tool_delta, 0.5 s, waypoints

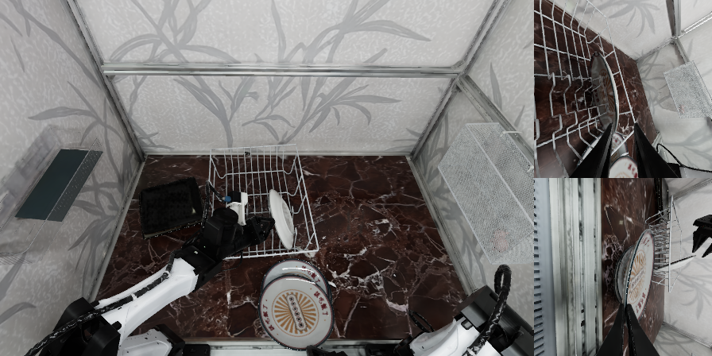R 111 771 119, -39 61 69, -1 -76 65, 4. L 8 689 414, 69 38 62, 61 -76 -21, 27. Camera 882, 1 77 64, 100 -1 0

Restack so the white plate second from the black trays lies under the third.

R468506531487495483496 L501501500499500500499
